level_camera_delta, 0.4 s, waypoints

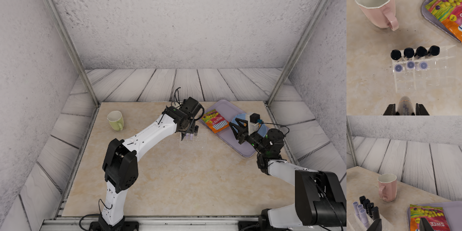R 280 656 528, -58 1 81, 81 3 58, 38. L 52 696 536, 12 84 53, 98 -2 -20, 19. Camera 887, 0 75 66, 100 0 0

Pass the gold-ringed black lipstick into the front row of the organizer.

R502525495493496500501 L497513514503496500481
